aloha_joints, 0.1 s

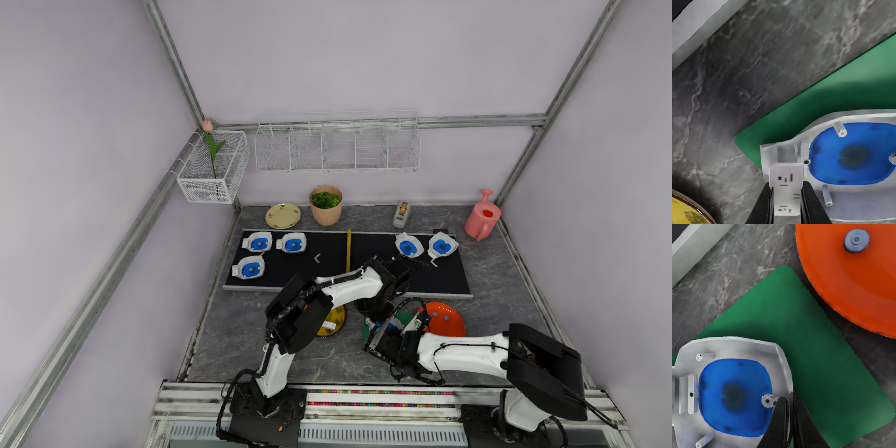R joints 70 101 51 -34 33 105, 189 -53 27, 55 -8 -83, -53 -80 -27, 5. L joints -48 114 82 -58 -1 -14, 244 31 44, -1 0 -100, -57 -82 0, 17. Camera -100 89 894, 64 8 -76, 9 -100 -3
[-0.843, 1.985, 1.425, -1.005, -0.009, -0.242, 0.19, 1.225, 1.754, 0.894, -0.585, 0.573, 1.837, 0.05]

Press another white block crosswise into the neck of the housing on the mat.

[-0.837, 1.987, 1.415, -0.991, -0.008, -0.242, 0.00, 1.225, 1.754, 0.894, -0.586, 0.573, 1.837, 0.00]
